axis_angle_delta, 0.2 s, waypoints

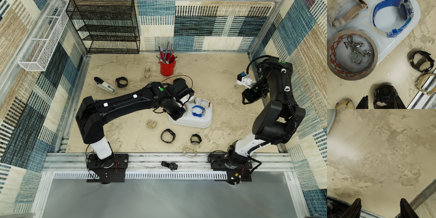R 265 -391 155, 3 3 -100, 50 -87 -1, 46. L 190 -41 157, 14 -34 -93, -80 -60 10, 30. Camera -180 25 892, 47 0 -88, 0 -100 0

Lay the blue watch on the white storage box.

right position: 0.0 0.0 -0.1; rotation: -0.76 0.28 -0.59 0.3; gripper: 4.7
left position: -0.3 0.4 -0.2; rotation: -0.30 0.12 -0.95 4.9; gripper: 3.0
